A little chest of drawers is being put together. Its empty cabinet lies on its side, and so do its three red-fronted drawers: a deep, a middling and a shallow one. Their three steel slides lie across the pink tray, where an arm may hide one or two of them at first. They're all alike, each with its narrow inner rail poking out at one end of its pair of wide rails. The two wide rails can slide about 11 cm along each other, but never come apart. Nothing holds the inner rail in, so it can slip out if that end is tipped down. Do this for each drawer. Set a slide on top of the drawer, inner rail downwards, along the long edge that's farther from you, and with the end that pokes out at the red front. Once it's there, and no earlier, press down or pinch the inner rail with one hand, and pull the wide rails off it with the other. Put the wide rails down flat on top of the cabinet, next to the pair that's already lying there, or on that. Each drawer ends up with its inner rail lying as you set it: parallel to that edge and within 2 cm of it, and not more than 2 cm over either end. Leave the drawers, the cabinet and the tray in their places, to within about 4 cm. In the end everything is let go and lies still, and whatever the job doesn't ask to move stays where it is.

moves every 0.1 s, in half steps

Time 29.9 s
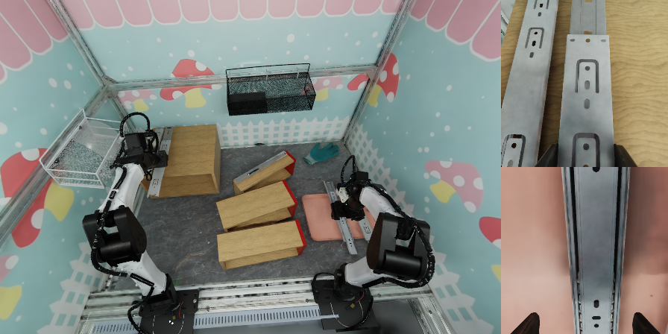C550 R592703350498599512600501502069 L400662402494569572600500508040

R511462557531496498500 L500504503
R511462557531496498500 L503506500
R509464553530496499500 L503506500
R506470545524498500500 L503506500
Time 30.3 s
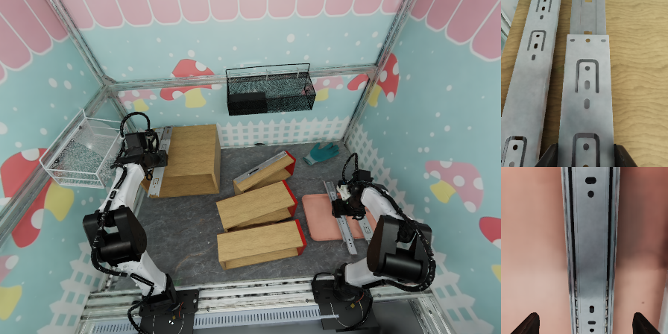C550 R593701354499598520600501503069 L400662403494568573600500508040

R504480535517498499500 L501506498
R503488521508500499500 L501504498
R501496508
hold
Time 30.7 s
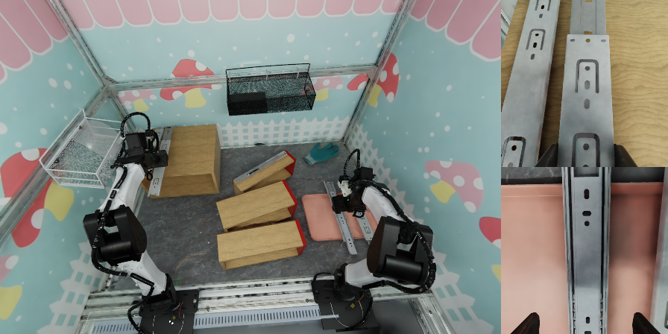C550 R593698358499596526600500504069 L400662403494569572600500508040

hold
R500504497
R500504497
R500504497
R500504497
R500504497
R500502497
R500502497
R500502497
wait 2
R503522508504500498500 L501506511
R508540518510502498500 L497510524502500501490
R508562515507502498500 L498512533
R505574507 L497508537
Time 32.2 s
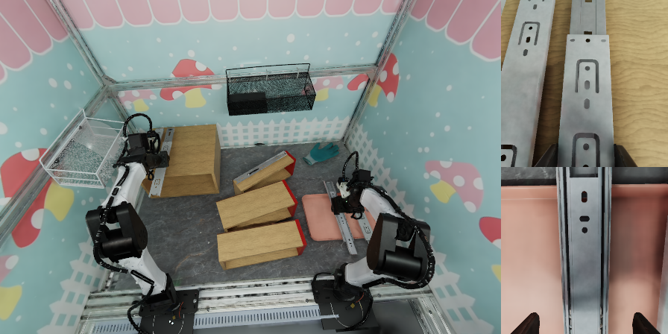C550 R594704359499596527600500504069 L400666405495571570600500508040

R503562497500502500500 L498506527503500503490
R499546489496500502500 L500508516502500501490
R501524493 L499502510
R501516493 L499500507
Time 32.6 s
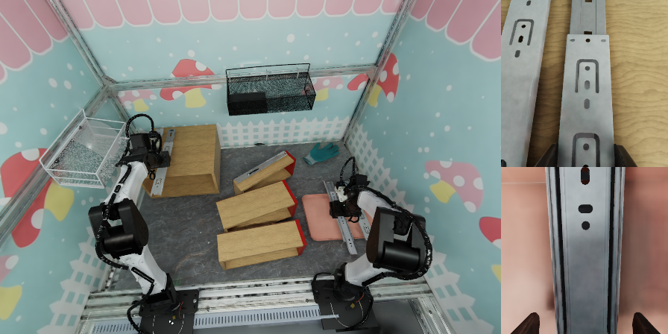C550 R594710358499597526600500504069 L400668406495571570600500508040

R501514493 L499500507
R499514492 L499500507
R499514492 L499500507
R499514492 L499500507
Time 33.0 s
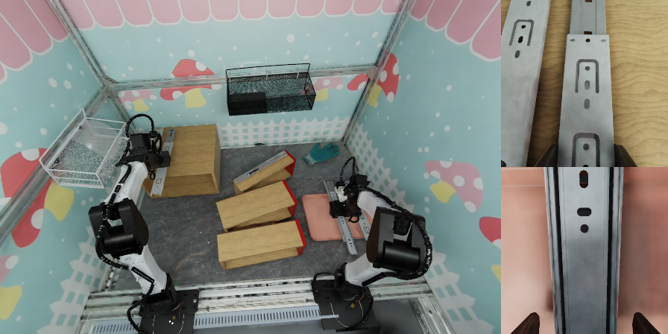C550 R594710358499597526600500504069 L400668407495571570600500508040

R499512492 L500500506
R500506494
hold
hold
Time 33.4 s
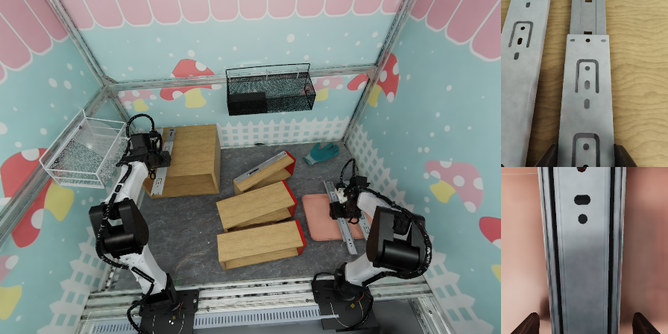C550 R594711357499597525600501503069 L400668407495571571600500507040

hold
hold
hold
R498498499501500498460 L499498502500500500514
R500498500501500498460 L499500502500500500514
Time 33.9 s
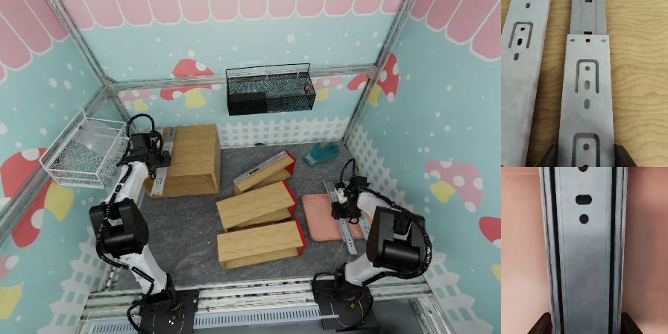C550 R594711357498597525600501503050 L400668407494571571600500508041

R500498500501500498460 L499500502500500500514
R499498502500500500461 L498504496
R499496502500500500461 L499510492
R500496500500500500461 L499510492
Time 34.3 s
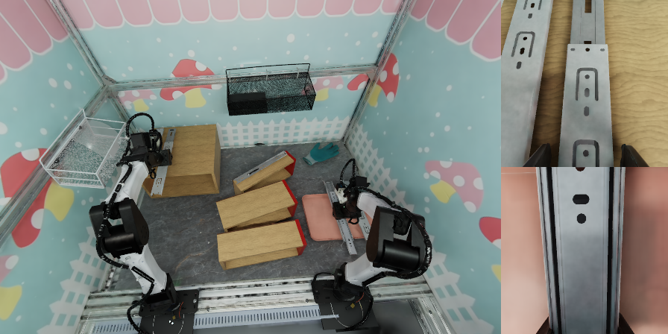C550 R594711357499597525600501503041 L400667408494569572600501507054

R499476502 L499510492
R499456504503500500490 L499510492
R500434494498498496490 L499510492
R501416490497496492490 L500508494
R494382495500484482490 L500506494
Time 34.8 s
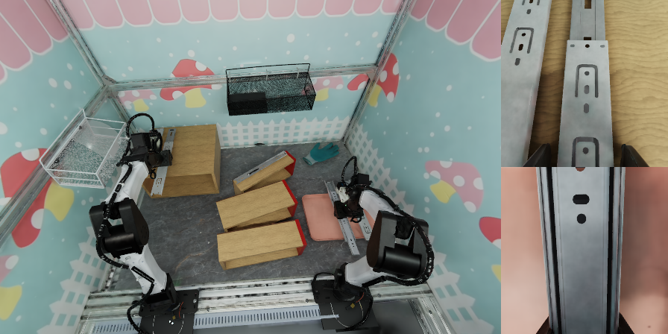C550 R594705355499598522600500504041 L400668408494570571600500507054

R487360494502472470490 L500504497
R457350500508452457490
R438352501514438448490
R424364505522430445490 L504492477497502497500
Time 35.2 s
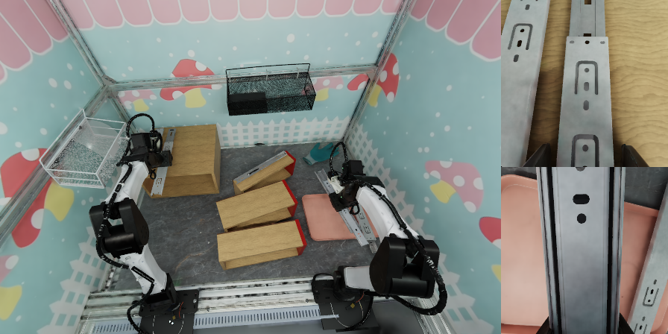C550 R584684356509595529594482530041 L400668407495571571600500507054

R423372512527430444490 L507482453494502495500
R424386523539432446490 L510452434498502496500
R420394539549432450490 L509420423505502497500
R418400542558432455490 L517400432519502493500
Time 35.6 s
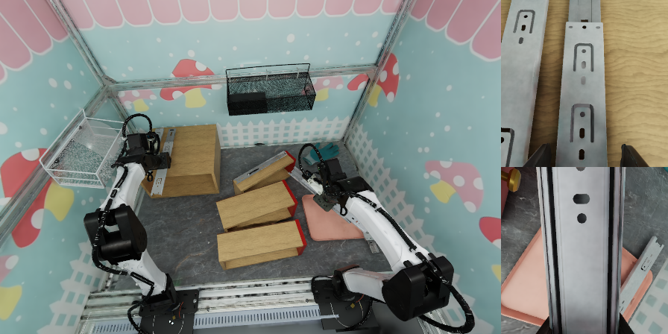C550 R567671357513587547567457560041 L402663400496571570600498507054

R414400544564432460490 L525402447529502488500
R405406539567430469490 L574424440534512458500
R397408535569428476490 L616436434539520431500
R387406532574424485490 L647442426535530411523
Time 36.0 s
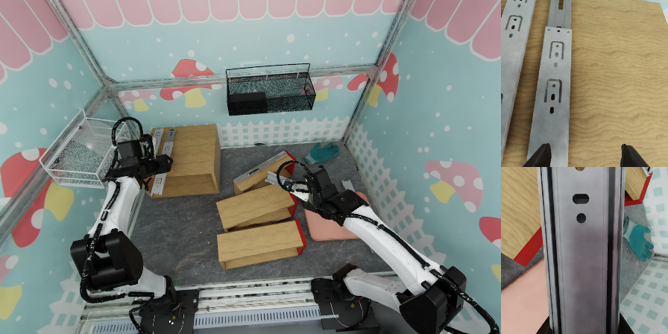C550 R553665358502575567536437569041 L409655391508563577599483504054

R380400528579422492490 L660432427536534401523
R381390523584420499490 L666428435527542399512
R381380518585418506490 L670434433519548400500
R385378516589420511490 L670444449505556403500
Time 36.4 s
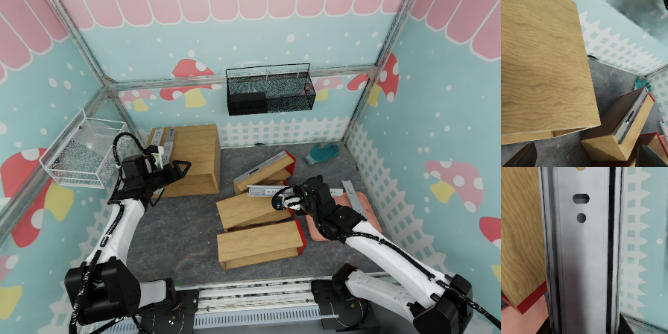C550 R536661358471554579501417556041 L435650378550540577574435485077

R384376511590418515490 L669456456495560408500
R384374499592416522490 L668452472489568416500
R389364488594412529490 L667452482485574423500
R395376483587414534490 L660472496473580434500
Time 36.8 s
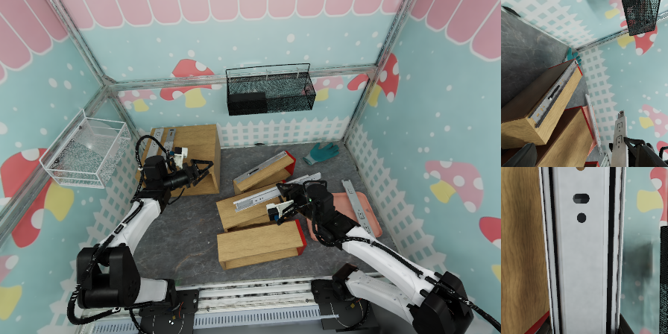C550 R521658358437530572488405529041 L462649376583518552534409477077

R402396475580414533490 L655486502464582441500
R409410476568418535490 L649484509460582457500
R416414480558424537490 L646480506462580467500
R434434493540442533490 L643478495476560476500
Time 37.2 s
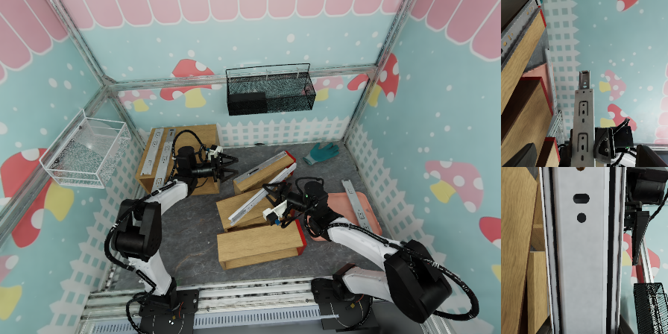C550 R508659357413513547492401512041 L487653382599505513506400495077

R451454502529460525490 L639486486486538480500
R472450502523478520490 L607500463494522489500
R488442505521492516490 L576504455498514496500
R495430506522498517490 L533494471503504497500
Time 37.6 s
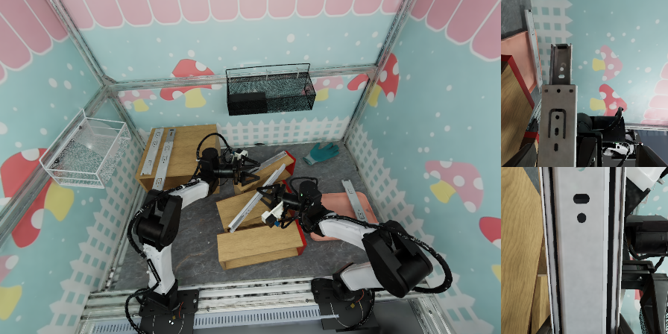C550 R504663357407510536493401511041 L506656375600501496501400502077

R496430507521500516490 L506494490
R496432507519500514490 L494492498504496498500
R496436507519500514490 L494492498505496497500
R496436507519500514490 L494492498505496497500
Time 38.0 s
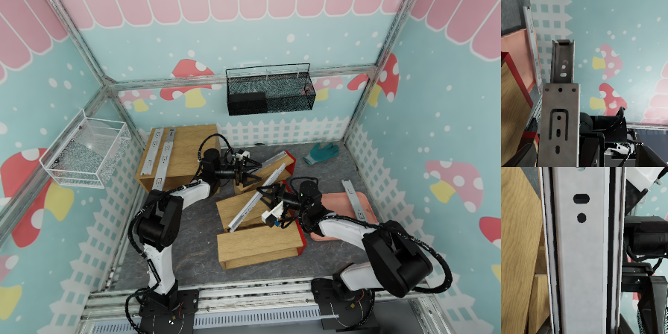C550 R503663357407509536494401510041 L507656375600501496501400503077

R496436507519500514490 L494492498505496497500
R498440506518500513490 L496490499
R499450504515500510490 L496488499
R502468501510502506490 L496488499
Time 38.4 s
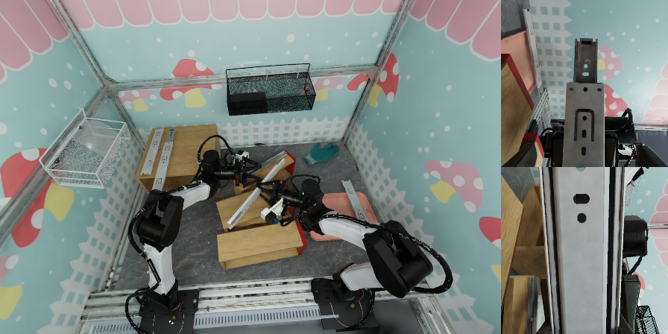C550 R503656358407502537499400503041 L507656375600500497500400502077

R503484500505502504490 L497490497
R502494501 L498490499
L500492497
R500504503 L501496498
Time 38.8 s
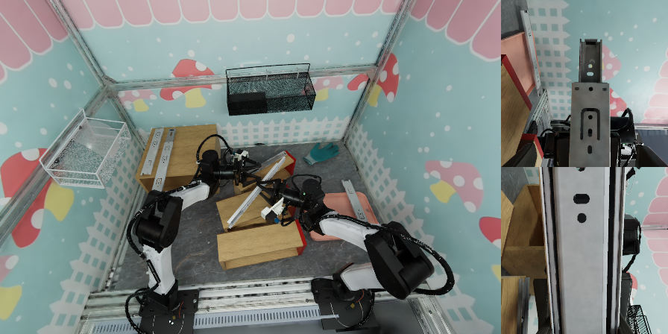C550 R503654358407500537500400501041 L507655375600500497500400500077

R502504501
R502504501
R502504501
R502506501
R502504501
R502504501
R502504501
R502504501
R502504501
hold
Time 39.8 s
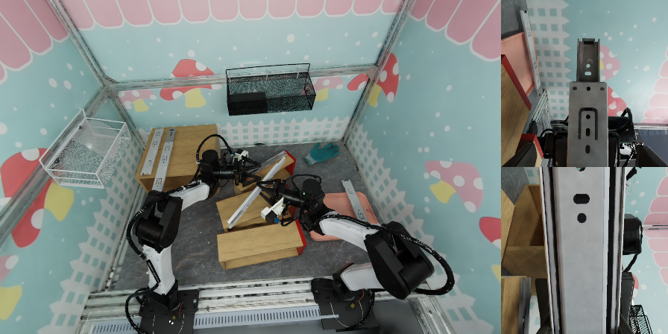C550 R503655358407500537500400502041 L507655375600500497500400500077

hold
L514498491499498502500
L527494481497494503500
L535488472502494501500
L543486463507498498500
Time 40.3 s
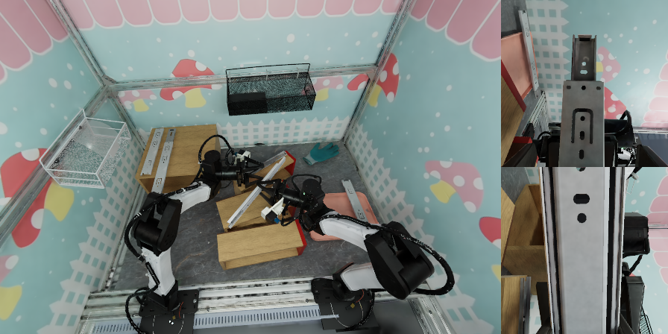C550 R503655358407501537500400502041 L510653372600500499500400501077

L535502469504502498500
L524518479500504500500
L511520488
L505514494
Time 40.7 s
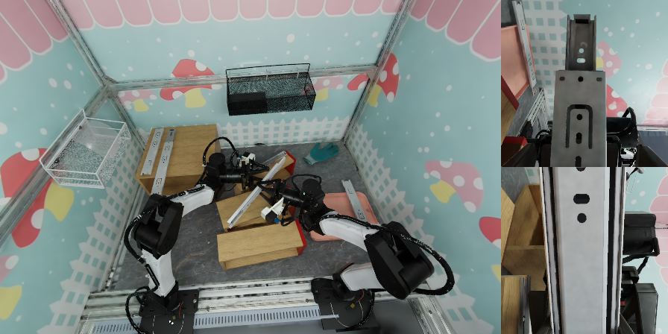C550 R503655358407501537500400502041 L514653369600500498500400501077

L504512495
L503510497
L503512497
L504512495
L504510498
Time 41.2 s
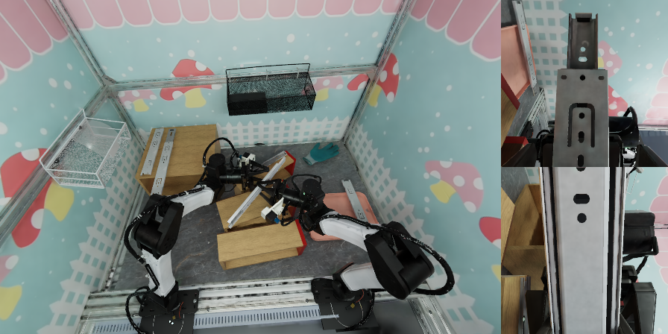C550 R503655358407501537500400502041 L514654368600500497500400500077

L504508498
L502508501
L500508503
L500510503
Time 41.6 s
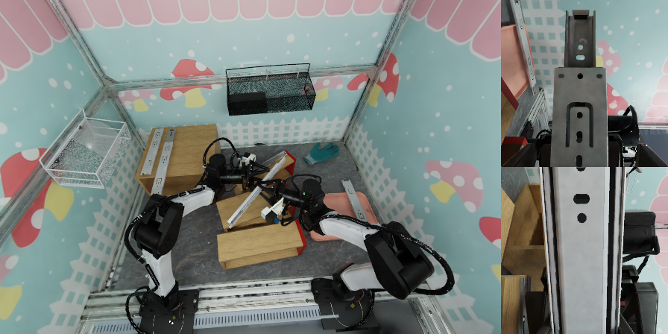C550 R503655358407501537500400502041 L514653368600500497500400499077

L500510503
L500510503
L500508503
L500506500
hold
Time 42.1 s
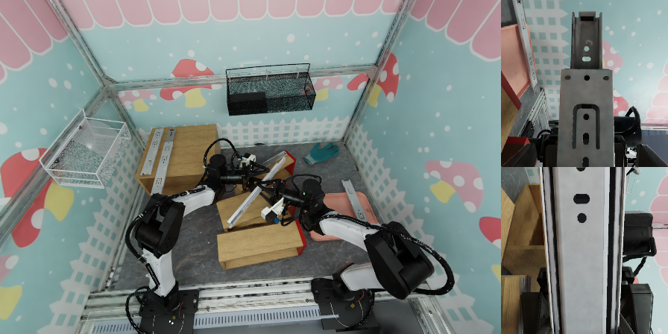C550 R503655358407501537500400502041 L514654368600500497500400500077

hold
hold
hold
L500498500500500500460
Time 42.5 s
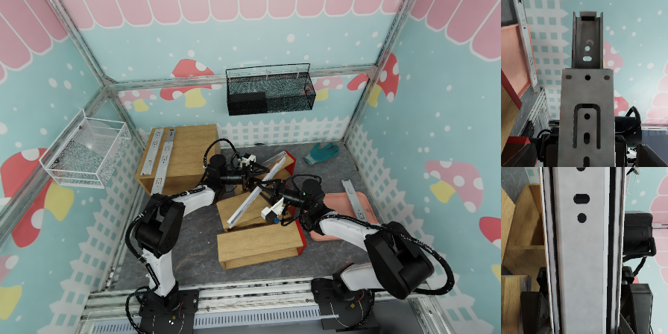C550 R503655358407501537500400502041 L514655368600500497500400500067

L500498500500500500460
L500498500500500500460
L500498500500500500460
L500498500500500500460
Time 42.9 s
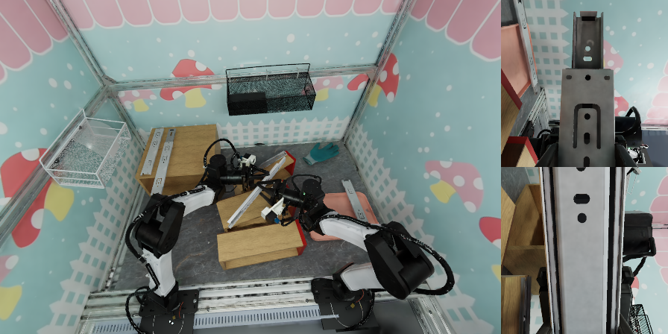C550 R503655358407501537500400502041 L514655368600500497500400500041

L500498500500500500460
R500500500500500500521
R498500499500500500521
R512518484487496497519
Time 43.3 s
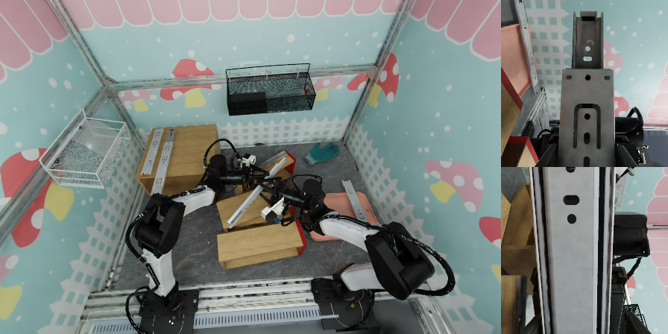C550 R503653357407499537501400500060 L514655368600500497500400501041

R526544470473494492500
R547556456443496492500 L500494500
R560556446418498497500 L500494500
R552546455404502501500 L497500495514506515490
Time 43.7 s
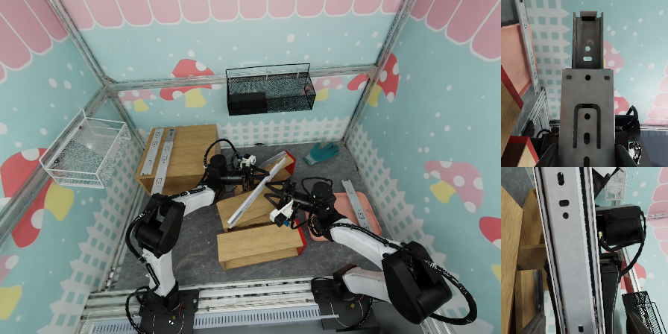C550 R512653353408504539503401516060 L514656368600501497501400501041

R539542468394506503500 L491506489527510529490
R531556480377510504488 L491514489534514540490
R535554488364514506488 L490512484538516544490
R540550497359520509494 L486510474543520545490
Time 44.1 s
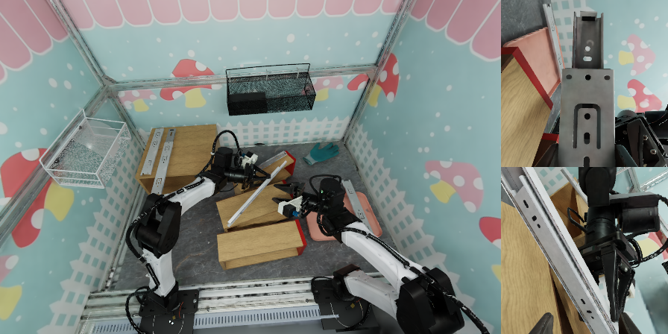C550 R519654352411518541511420559049 L514660369598521495520403486041

R538550502358524511500 L482516469542522550490
R536550505359528512500 L480522472549526556490
R533552508361532514500 L480532477554530560490
R535552509362538515500 L479542487558532564490
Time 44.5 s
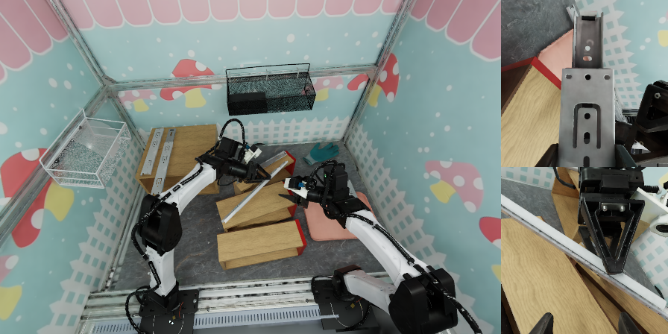C550 R526655357416535542530466589049 L513660370588547496540419457041

R534548506365542515500 L477546493561532564490
R534546506368546514500 L477536501566532561490
R537544506369550513500 L479524506570534556490
R536542505370554511500 L487512518578536547490
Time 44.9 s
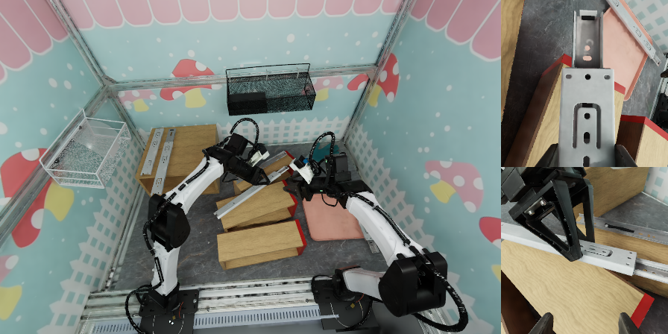C550 R532657363422551537552519583049 L512665371571571504551453428040

R536540502372556513500 L493506529585538543490
R533538499375558513500 L494512532582538537490
R533538499375560513500 L495512530579536532490
R528538501376562511500 L490526521561528524490
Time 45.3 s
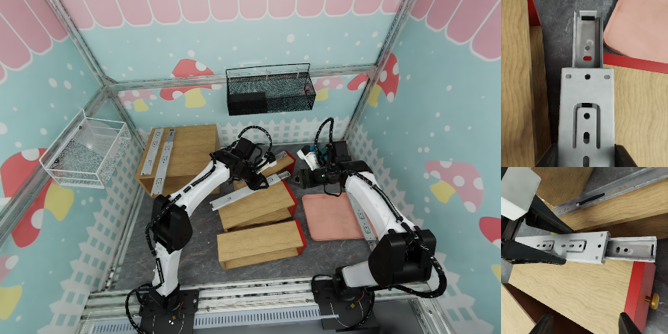C550 R537659367428562531568554550049 L511672374558580516542487410040

R526536501376564511500 L489524512548522515490
R517538502379566511500 L492514503526512504490
R513538501380568509500 L498508496511506496490
R500540500380568507500 L497504492
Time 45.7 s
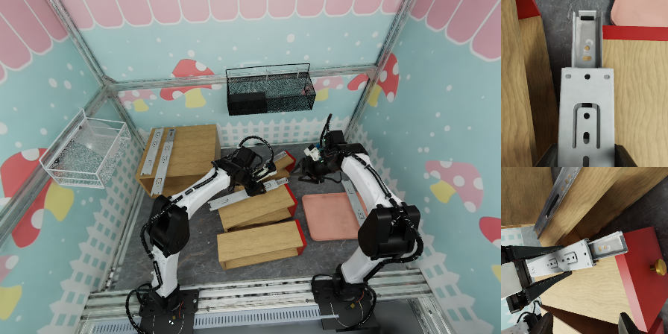C550 R540661374433572519571570488049 L509681373553582521536501407041

R492540501380570504500 L495502490498502499490
R484542497381572502500 L496500489
R480544493381574499500 L496500489
R472544489382572498500 L496500489
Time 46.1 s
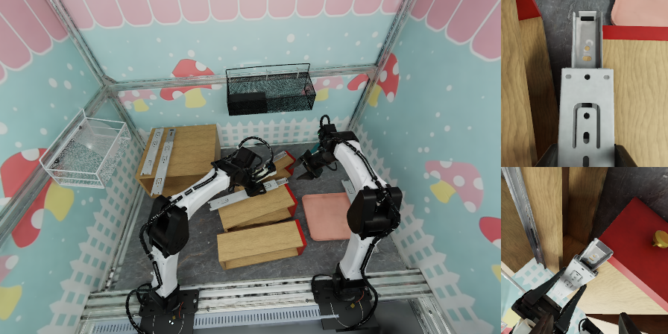C550 R540665380436576508554553435049 L509681373554581522536502407040

R465542488385570498500 L495500490
R456564480393558492500 L495500490
R451584471400544487500 L496500489
R451588468421522490500 L496500489
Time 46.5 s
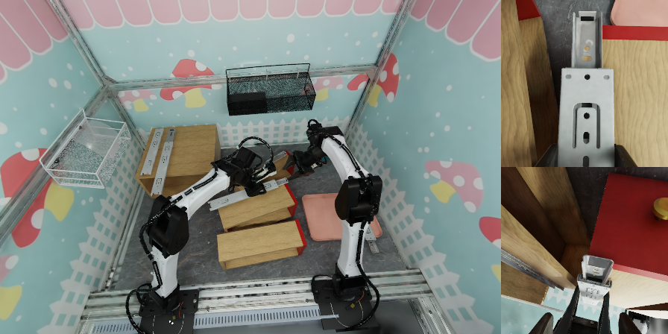C550 R534672383438578494533520408049 L509681373554581522535502406040

R455582469444506494500 L496500489
R474554469463500497500 L498500490
R485528471473500500500 L499500492
R490518472477498499500 L498500493
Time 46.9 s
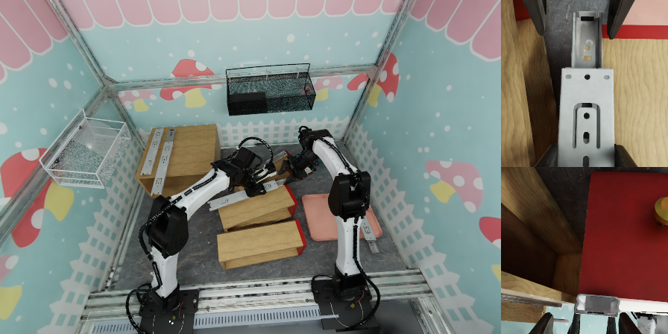C550 R530679383439578487531509405049 L509681373554581521535502406040

R491518471479498500500 L497500495
R492518472479498500500 L497500495
R491518471479498500500 L498500496
R492518472479498500500
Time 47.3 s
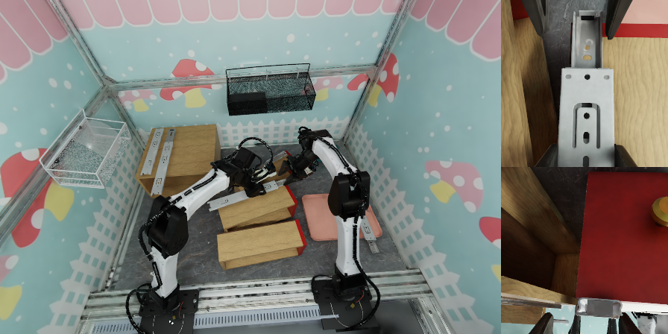C550 R530680382439578485531507405049 L509681372554581521534501406040

R493512475482498500500
R496504480486498501500
R499496489493500502500
R498496496
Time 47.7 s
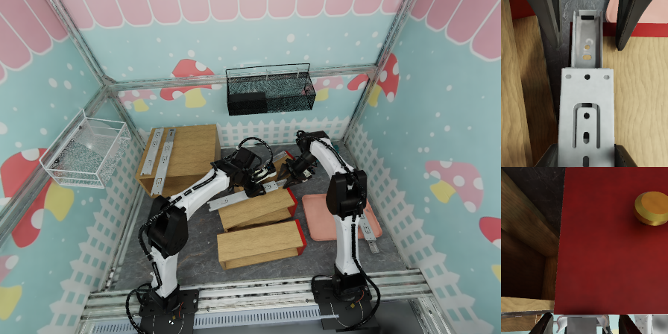C550 R529681379439577479532500405049 L509681372554582520534500406040

R498496499
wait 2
L502500504501500498490
L505502507503500497490
R500498503503500500460 L505506507
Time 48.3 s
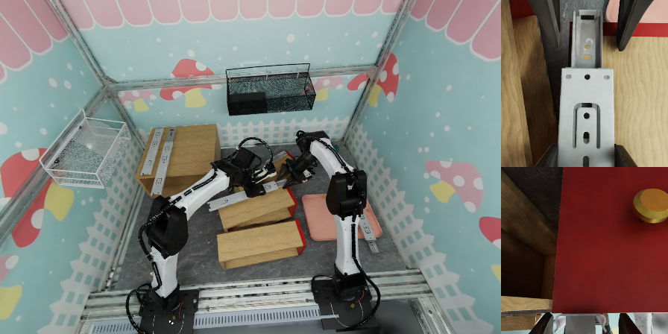C550 R529681379439576479532499405039 L509681372554582520534500406040

R500498503503500500460 L505512504
R500498503503500500472 L503510503500500500490
R500498503503500500478 L502508501
R500498503503500500478 L503508503
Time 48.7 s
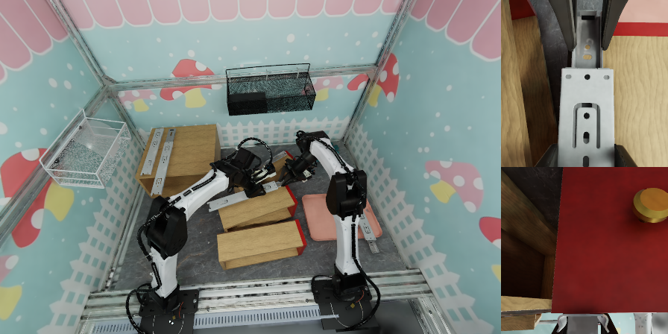C550 R529681379439576479532499405023 L509681372555581520534501406041

R500498503503500500478 L502508504
R503502503 L483500495501504498490
R503506503 L464492490502508494490
R503506503 L435494475501508496490
R505506504 L417496464501510496490
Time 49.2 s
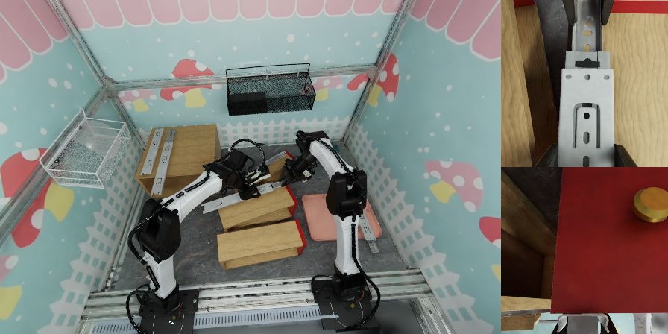C550 R529681379439576479532500405023 L501681369555581519534499406041

R505506504 L405500454498510499490
R505506504 L399504446497510500490
R506506505 L399504446497512500490
R506506505 L400502447500512500490
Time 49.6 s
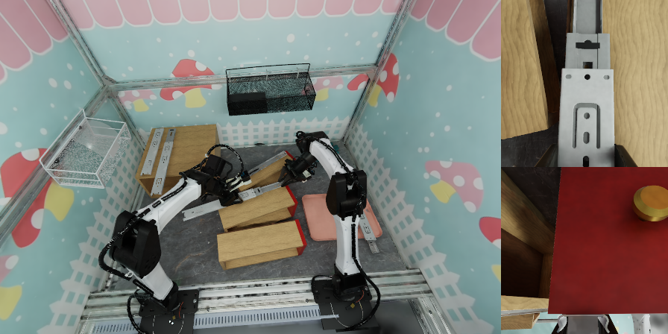C550 R529681379438576478533500406023 L483681362555581518535498406041

R505506507 L401502446500514500490
R505506507 L404502445500514500490
R505506507 L407502448500514500490
R505506507 L410502448500514497490
